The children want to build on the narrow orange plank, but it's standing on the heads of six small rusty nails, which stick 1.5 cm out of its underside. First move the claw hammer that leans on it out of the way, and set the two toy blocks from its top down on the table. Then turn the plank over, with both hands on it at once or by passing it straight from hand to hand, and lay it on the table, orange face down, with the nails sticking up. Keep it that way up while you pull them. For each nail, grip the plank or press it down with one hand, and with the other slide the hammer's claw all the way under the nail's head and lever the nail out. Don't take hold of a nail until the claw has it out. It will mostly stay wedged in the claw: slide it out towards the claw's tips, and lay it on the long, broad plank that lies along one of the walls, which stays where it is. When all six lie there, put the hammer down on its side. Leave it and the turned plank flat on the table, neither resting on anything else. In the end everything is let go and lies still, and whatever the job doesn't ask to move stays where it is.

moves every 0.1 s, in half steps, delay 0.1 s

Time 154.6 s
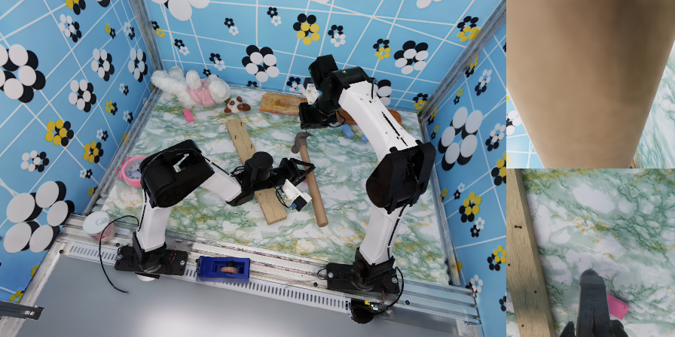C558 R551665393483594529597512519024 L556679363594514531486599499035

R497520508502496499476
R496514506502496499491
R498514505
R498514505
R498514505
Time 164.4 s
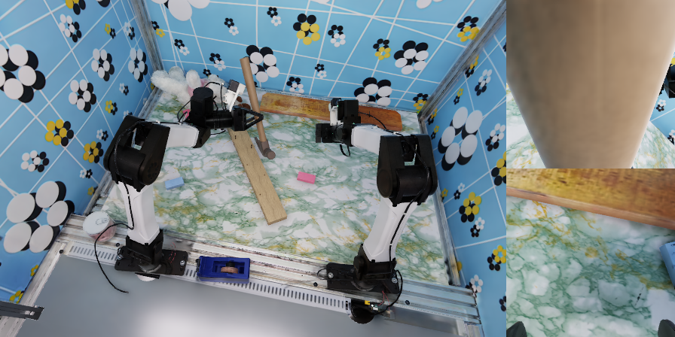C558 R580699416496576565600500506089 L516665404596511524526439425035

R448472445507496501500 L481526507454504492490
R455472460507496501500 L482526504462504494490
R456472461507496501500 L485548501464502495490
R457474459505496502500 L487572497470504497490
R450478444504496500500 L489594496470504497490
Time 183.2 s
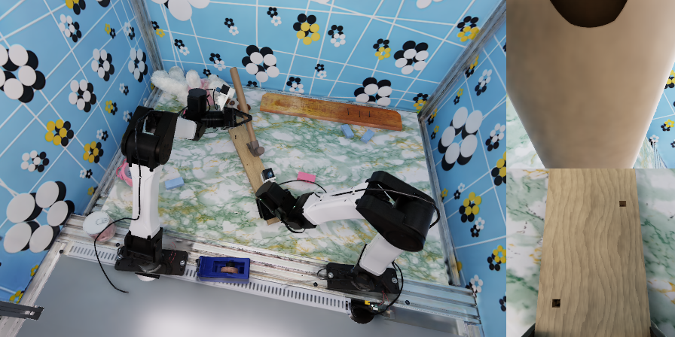C558 R524712353477576560593500536065 L508683418597515519523418447035

L490500521512502501490
L489500523522500505490
L492492511535498507490
L495486498546498511490
L498482487552496514490
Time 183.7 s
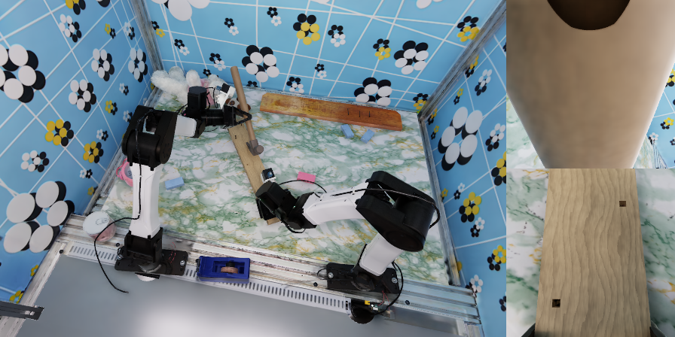C558 R524712353477576560593500535065 L508683418597516517523419446035

L500478482557494516490
L501478479558492518490
L501476479558492518490
L502478477558492518490
L502478477558494518490
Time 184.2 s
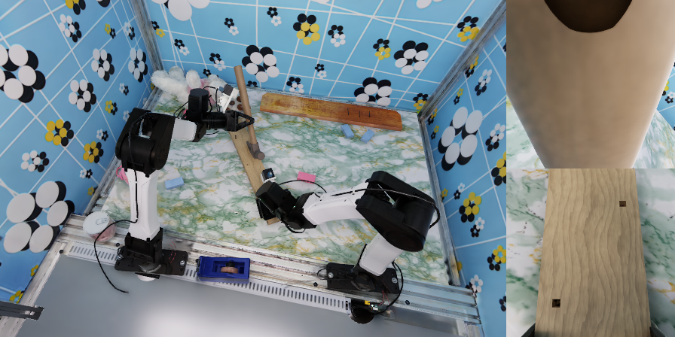C558 R524712353477576560593500535065 L510679412596519521528435429035

L502478477557494516490
L504480476557494516490
L505478473557494516490
L506480472558496518490
L506480472558496518490
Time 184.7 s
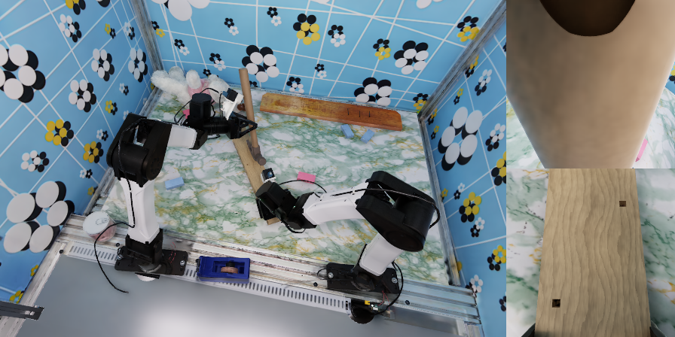C558 R524712353477576560593500535065 L512676405594521527534456417035

L506482472558496518490
L506482472558496518490
L505484475555496517490
L505486478555494515490
L503488479552494514490
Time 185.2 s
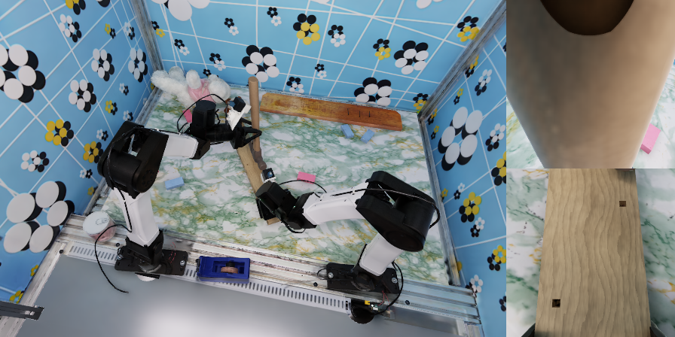C558 R524712353477576560593500535065 L515674398592522531535480409035

L502488481549492514490
L505488473542496513490
L512486456530504507490
L516488447522508505490
L514484457513510503490
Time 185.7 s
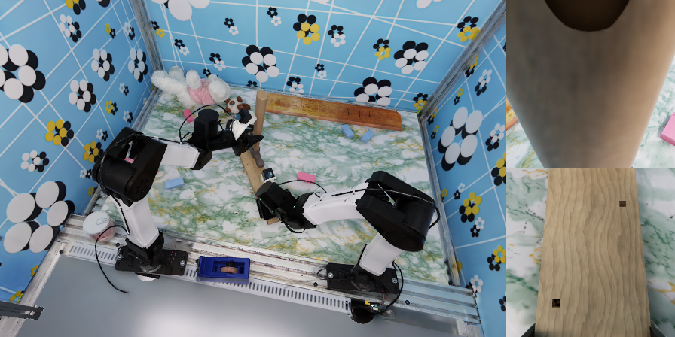C558 R524712353477576560593500535065 L516674394588521542540512409035

L510482466506510499490
R500500500500500500521 L507480474501510497490
R500500500500500500521 L507474474498512496490
R498488501499500503516 L507470474497512495490
R494474505501502506500 L509466473499514494490
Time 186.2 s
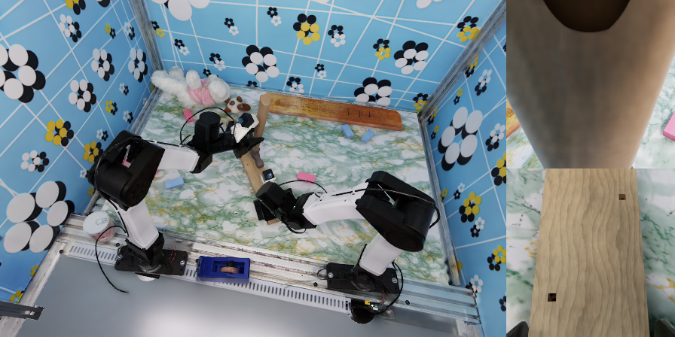C558 R525712353478578559593498537084 L516673392587522544541517411035

R491442504502504508500 L512460474501514493490
R487414506503502510500 L513456476500514491490
R482422509504504512500 L513456476500514491490
R487416515504504512500 L515450477501516488490
R498420514499504507500 L515446477501516488490
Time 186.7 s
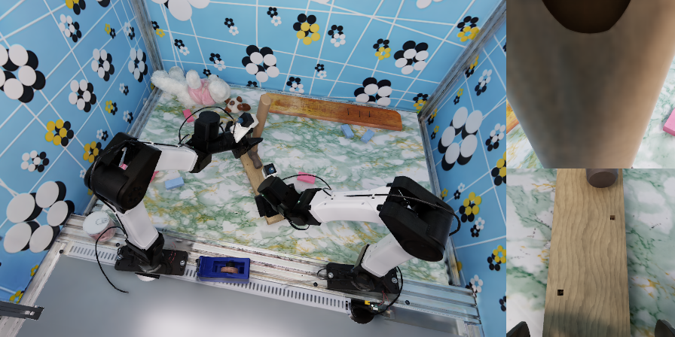C558 R525703352477577560593498537085 L515673392586525545542517411035

R501434511498504505500 L518444478503516487490
R515430526495506509500 L519410475508518489490
R536438536493506508500 L522374471515518490490
R551440544490508507500 L527372464530522494490
R549434545489504510500 L534370461550526493490
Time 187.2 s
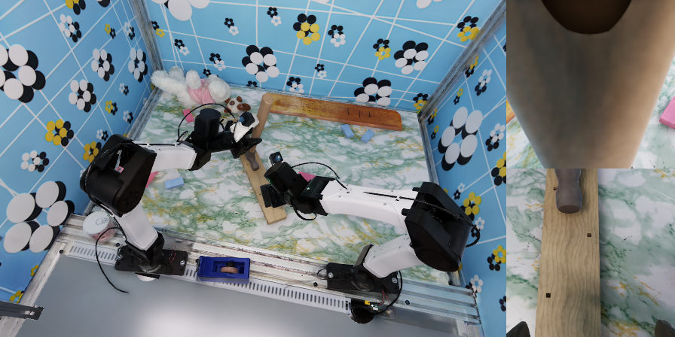C558 R531693356480579558594499534085 L514673391584532544541517410035

R543436541490502512500 L544372458565530492490
R542440540490500512500 L548374456572532491490
R543442537489500510460 L545376455573532490490
R541440538489500510460 L540376455575532490490
R543436541492500511460 L538378455575532490490
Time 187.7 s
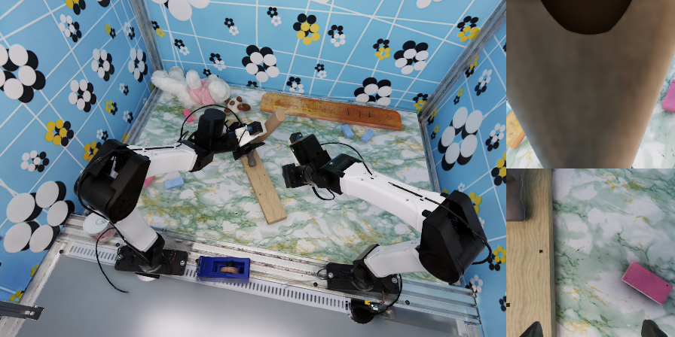C558 R544684364482583553596502529056 L517671386584534543528541413035

R545436540492500511478 L539380452577532489490
R546440540492500511487 L540376454579534488490
R547442541489500510500 L541372453581534487490
R543444546487500509500 L541368453581534487490
R538446550484500508500 L543368452581532484490
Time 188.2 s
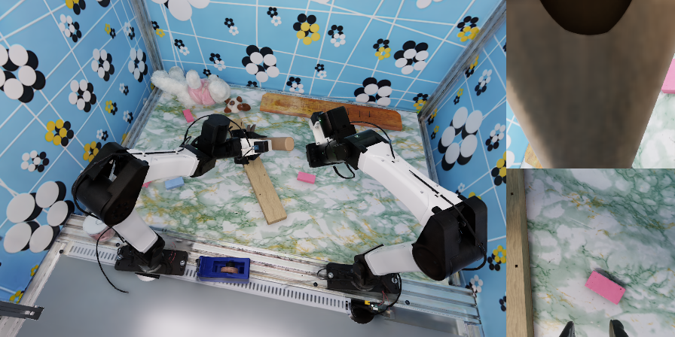C558 R556674372483585550597505525024 L520672382584535542510565425035

R519464533488498508500 L536370460565528479490
R503468532487500509500 L548384458564528477490
R492468533482502509500 L558396455565528479490
R482464545485506510500 L577414448567530478490
R478466542487508511500 L590432447564530480490
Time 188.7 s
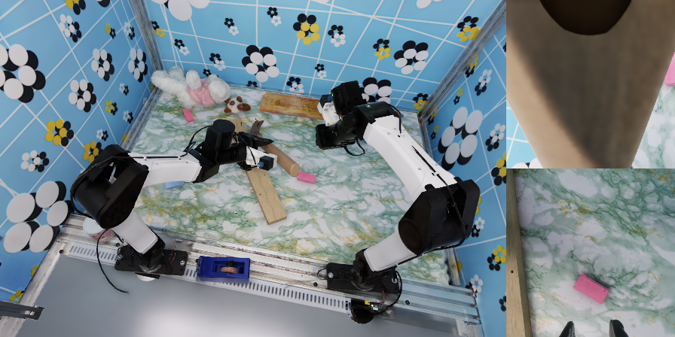C558 R562666380482589541597509523024 L525671377585532541493585448035

R477476529487508509500 L591448455558526478490
R473480527485508510500 L588456461551522477490
R469482527487510511500 L587450464550520475490
R468484525487510511500 L586440466550520471490
R471488519489510510500 L575418472545520464490
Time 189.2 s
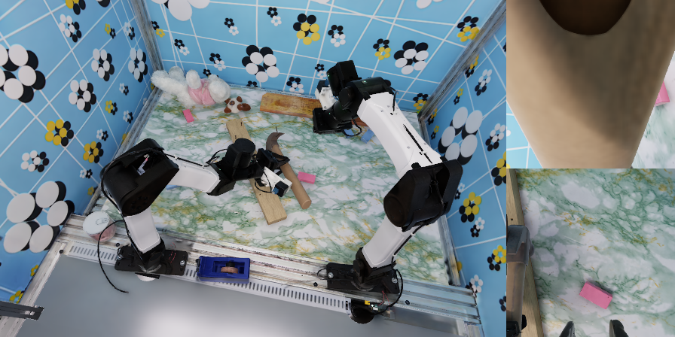C558 R559661387483592535597511520024 L538684369586535538477592468035

R470490517491508509500 L573406477540518460490
R471492514493508508500 L572394482537518457490
R471492514494508510500 L573388484536516455490
R474492515495508509500 L572386482532518457490
R477494516495508509500 L567382482530518456490
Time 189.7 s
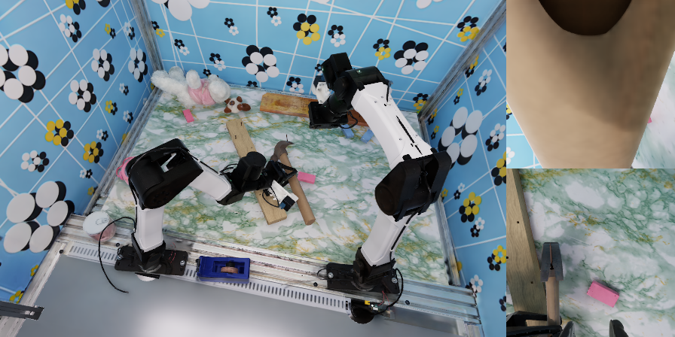C558 R557659389483594531598512517024 L544692366585536538469593481035

R478494515497506508500 L562378485526518454490
R478496515497506508500 L561378488523516453490
R478496513498506510500 L558380487522516454490
R478496515500506509500 L559382484522516454490
R477496516500506509500 L558382482522518454490
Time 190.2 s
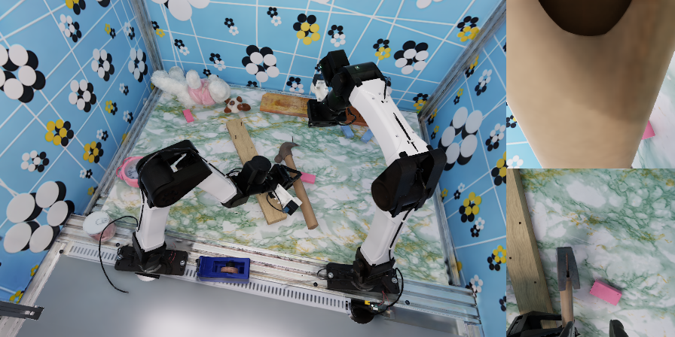C558 R556659389483594529598513515024 L547694365586535538467594488035

R478496515500504509500 L556380483520518454490
R479496517500504509500 L551378486517516454490
R480496514500504509500 L547374488514516453490
R483496515502504508500 L546372489514516453490
R482498513502504508500 L546374489514516453490
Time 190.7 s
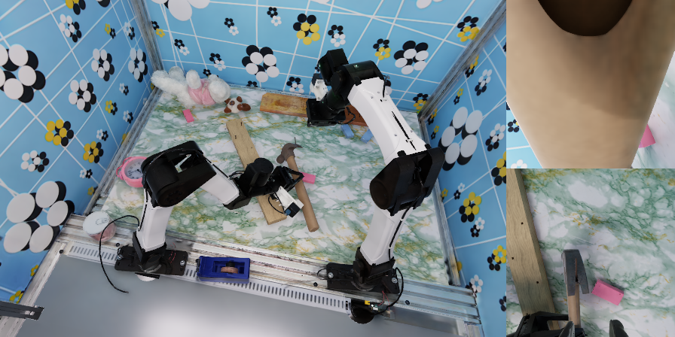C558 R555659390483594528598514515024 L549695364586534538467594491035

R482498513502504508500 L545374487514516453490
R485498514501504506500 L542380486513516454490
R488496512503504505500 L532396484511514459490
R493496508 L522418487509512469490
R497498504 L512436492508508476490
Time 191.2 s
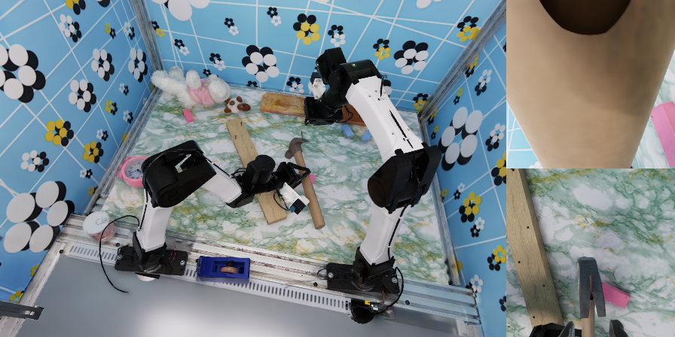C558 R553659391481594528598516513024 L554687363591523535477597494035

L505448497509504482490
L502456504508500485490
L500462504507498488490
L498472505507498492490
R503500496 L498480505504498496490
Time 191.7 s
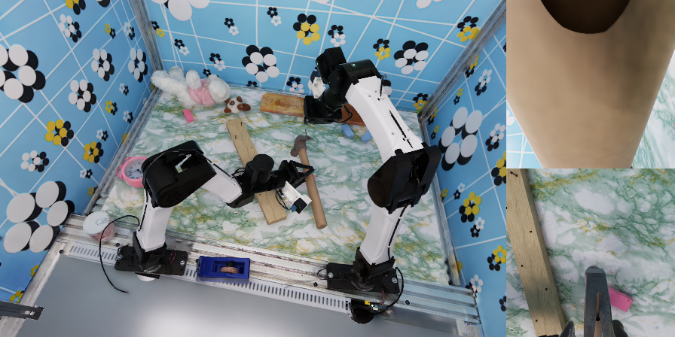C558 R553658392480593530598517513024 L555682362593516532485599497035

R503500496 L497488504
R503500496 L497492504
R503500496 L497496504
hold
R502496499 L499504503
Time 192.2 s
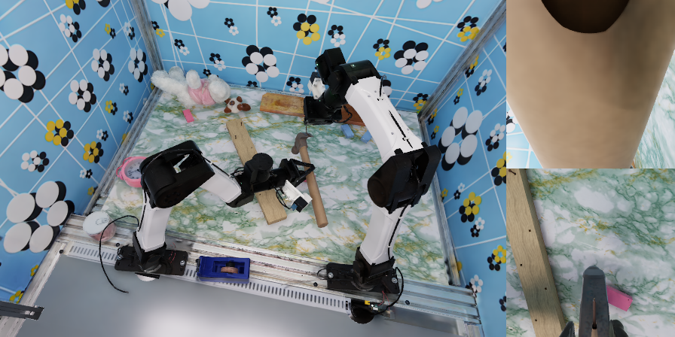C558 R553659392480594529598517513024 L555679362594513533487599498035

R502496499 L498506501
R502496499 L498506501
R502496499 L499504503
R502496499 L498506501
R502496499 L500506500
R502496499 L500504500
R502496499 L500504500
R497516504501500497500 L500506500
R494538510502498495500 L500504500
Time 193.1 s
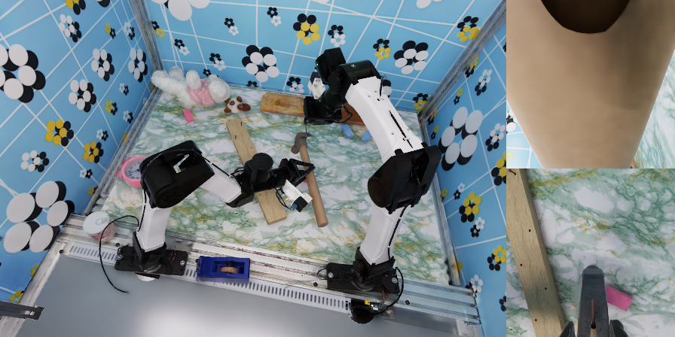C558 R553659391480594529598517513024 L555679363593513533487599499035

R491548513 L500504500
R489546519 L500504500
R491532522 L500504500
R493526521 L500504500
R494518519504500498476 L500504500
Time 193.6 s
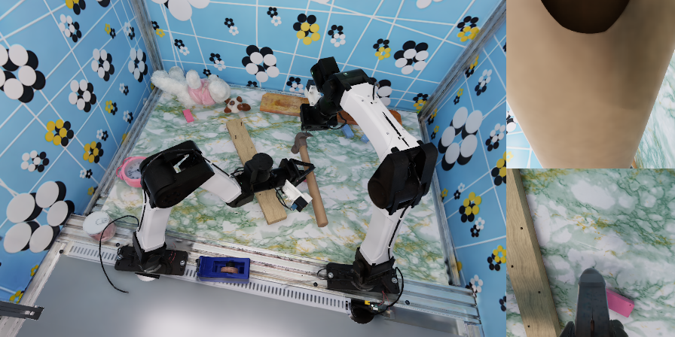C558 R552666392481594528598516513024 L555679363593513533487599499035

R495514513502500499476 L500504500
R495510512502500499491 L500504500
R496510511 L500504500
R496510511 L501504497
R496510511 L501504497
R497506508512502501500
R499500503521504503500
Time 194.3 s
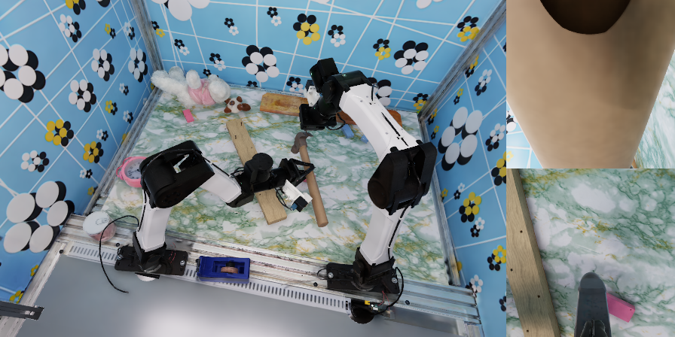C558 R551667393481594529598516514001 L555679363593513534486599498035

R502490499531506505500
R503472496537506506500 L502488499504500494490
R500466496538506506500 L501486502504498494490
R501466497539506507500 L500488504502498495490
R500468496539506507500 L498494505
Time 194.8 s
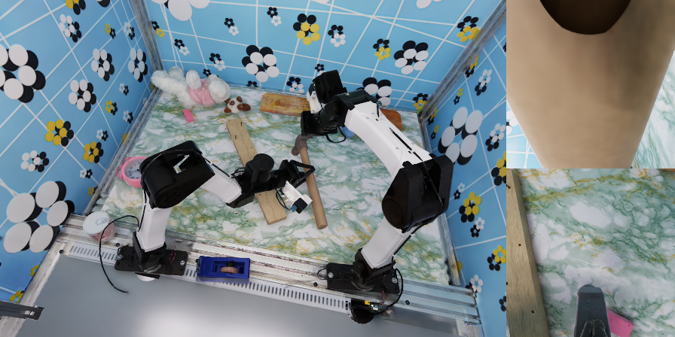C558 R552667391481587546598514514001 L556680362594515532485599498035

R499468494538506508500 L498498505
R502462486528504506500 L498500505
R504456485521504505500 L497502504
R506454477513504505500 L497502504
R510460471508504503500
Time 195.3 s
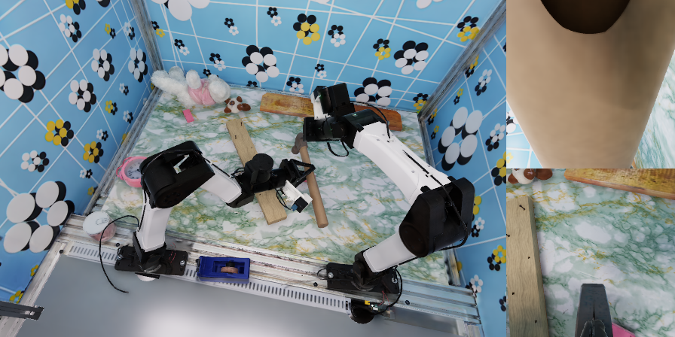C558 R553662388479577561598515515001 L555679362593513533486599499035

R508474476
R507488483 L501504497
R505502488 L501504497
R506506490 L501504497
R505504491 L501504497
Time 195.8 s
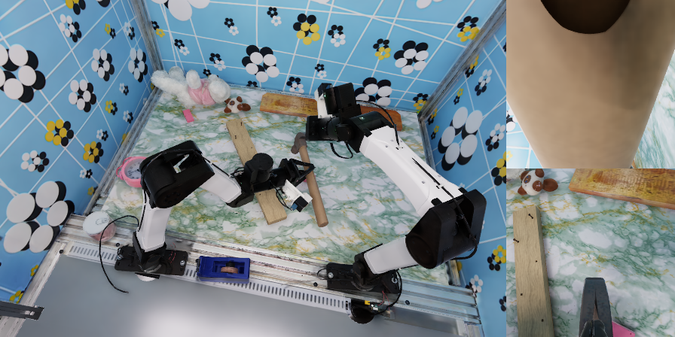C558 R553658385479574564598515515001 L555679363593513534487599498035

R505504491 L501504497
R504500494 L501504497
R503498496
hold
hold
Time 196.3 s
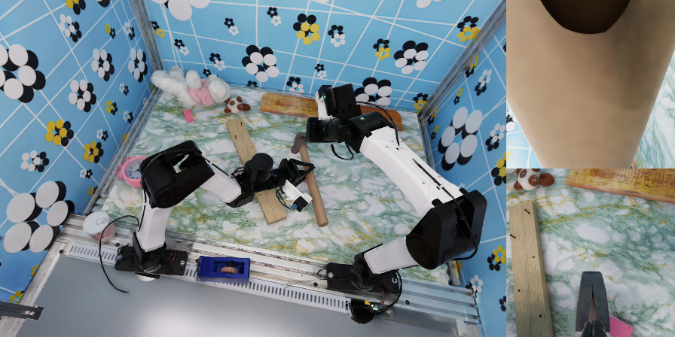C558 R554659384480575563598515514001 L555679363593513534487599498035

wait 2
R517498525502502499500
R534498550503504496500
R545498574503504496500
R533496566
R529502568505500497500
R528502571507498496500
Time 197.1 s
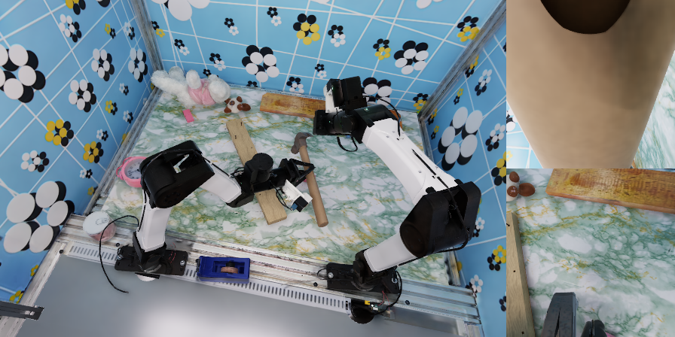C558 R561659391485576563599513509001 L555679363593513534487599498035

R539504588508500498500
R530500574508500498500
R528508571508498498500
R527512573510498497500
R537520589510500497500
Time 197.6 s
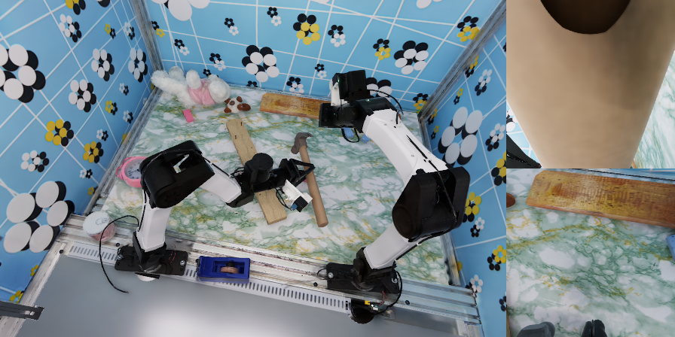C558 R568662401488576564599510506001 L555679363593513533487599498035

R529516573510500497500
R529518573510498497500 L491496509490498498490
R528520575511498499500 L481492516479498495490
R540528590513500498500 L474486524470498493490
R531524572510500497500 L477486520475496495490
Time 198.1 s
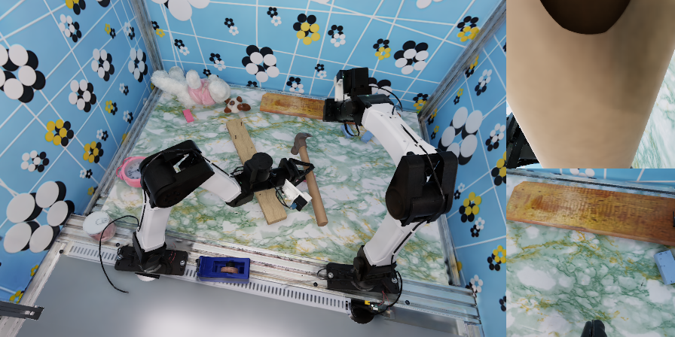C558 R575668412492575566600508503001 L555680363594514533488599494035

R530524570510500497500 L474478520474496493490
R531520576512498496500 L474470515472498489490
R543524590514500497500 L470468517467500487490
R536522572510500497500 L476472510473500491490
R534528568508500498500 L473476513471498492490
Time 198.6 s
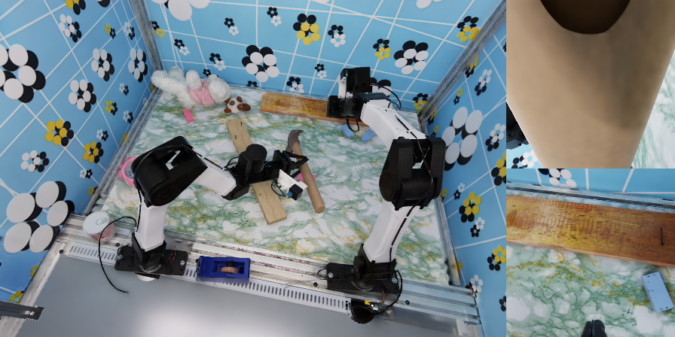C558 R582674423496574567600506500001 L550678369593515533493597477035

R534528573510500497500 L472480512470498493490
R542532589512500496500 L470480512464500491490
R536528569508500498500 L476482510472500494490
R537532566507500496500 L475480512472498494490
R536532569507500496500 L475480512470500493490
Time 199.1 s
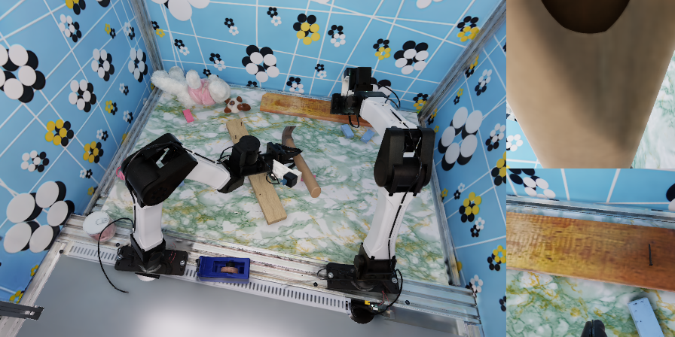C558 R588681433499573568600504497001 L546675373593516533498592461035

R544536585511502495500 L471476514464500491490
R552548588509502496500 L468470520462498490490
R554556582506504495500 L467466523461498488490
R552552579506504495500 L472464520462500487490
R545560569507502496500 L472462520460500486490
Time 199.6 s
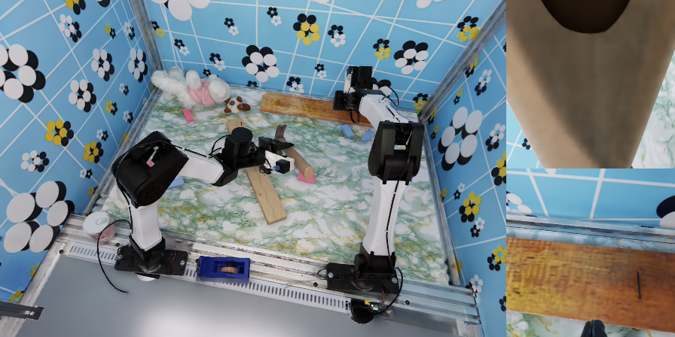C558 R596688446502571570600502494001 L540674377593519532504581442035

R540572558506500495500 L473458522460500486490
R534576546504500496500 L476456519464500486490
R526572534 L472452520459500485490
R518560527505500497500 L470452524454500483490
R514544524508498498500 L464452527447500484490
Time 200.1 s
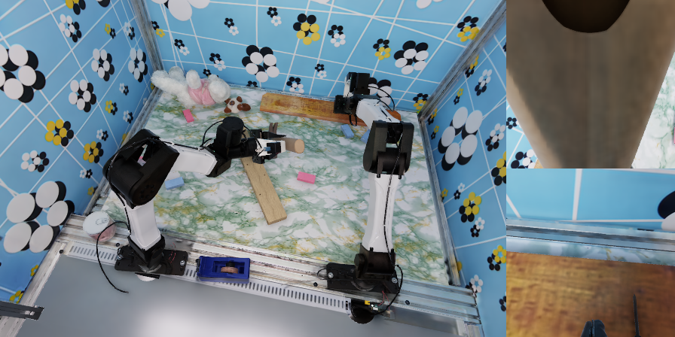C558 R600701453504571570600501492001 L534671383593519531512565425035

R514542520508498498500 L461452530445500483490
R513542513 L461454528443500484490
R513544509 L461456524442502482490
R514544506499500498517 L461458521440502483490
R513540505499500498517 L461460520440502483490
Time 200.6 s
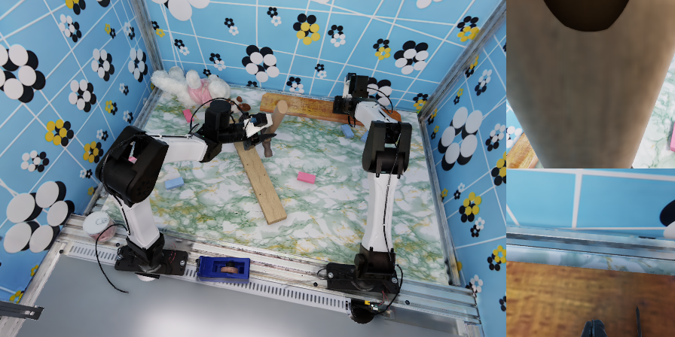C558 R600702455505568573600501493003 L526665392593519530522537410035

R513508503499500498513 L464466518441502485490
R513478503 L465474515444502485490
R512468501 L475482508454504487490
R488468481497496499500 L473496509452504488490
R467472461497492499500 L471506514446504486490
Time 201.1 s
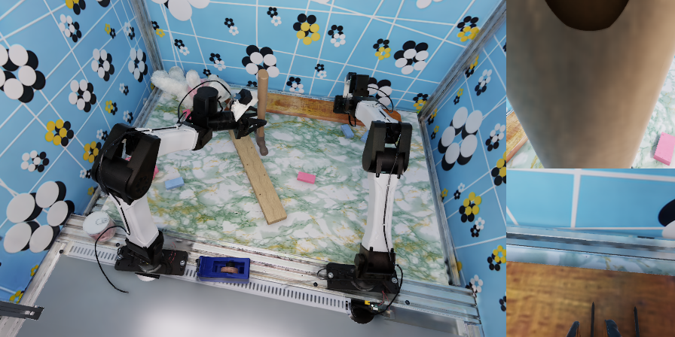C558 R601701455505569573600501493017 L518660398594518529528507404035

R469478460497492499500 L478512511455506491490
R458462460504492498500 L479520517454504492490
R444448463510488497500 L479530517450504494490
R440452460510488497500 L480534514450506494490
R438450460511488499540 L477536516450504494490
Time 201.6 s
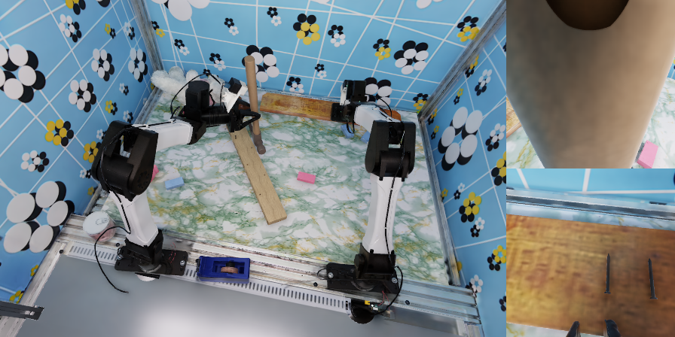C558 R595703444502574567600501496017 L513659402595515527529485405035

R438450461513490498540 L475536517449504492490
R438456452511490499540 L477534516449504492490
R435456450511490499533 L475532517448504490490
R433456451511490499524 L475530517449504492490
R436456451509490500508 L477530516448504490490
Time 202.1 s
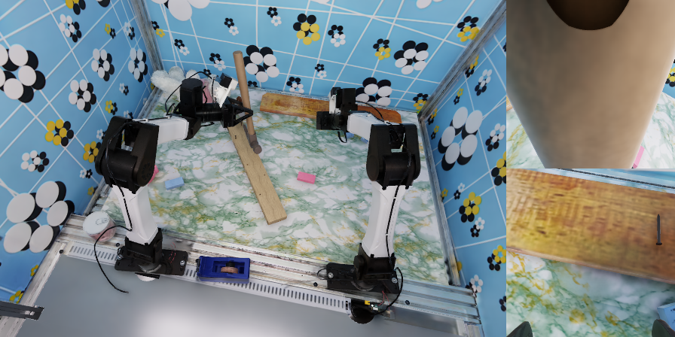C558 R582701432498574567600500504085 L508662408595515526529463412035

R454460471510494502500 L485526510459506494490
R455462469510496502500 L486530507456506493490
R452466461508496503500 L484530508454506494490
R442470446505494502500 L477532512451504491490
R451466464508494503500 L481530507457504494490
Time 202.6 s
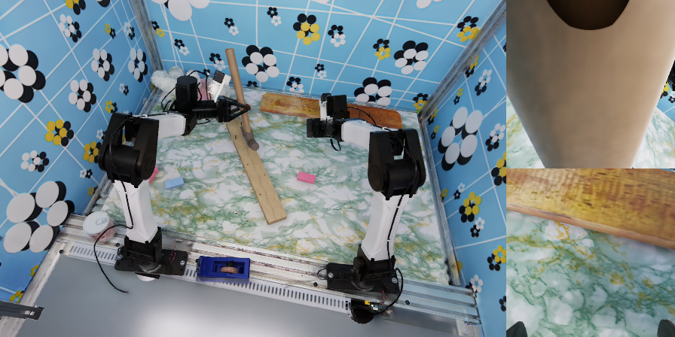C558 R572699421494575566600499509088 L504663412596514524528446420035

R452466466508494503500 L479534508454504494490
R452468461508496503500 L480534510454506492490
R445472447505494502500 L479536512448506490490
R454472460505496502500 L481536507456506493490
R452470461506496504500 L486560503460506495490
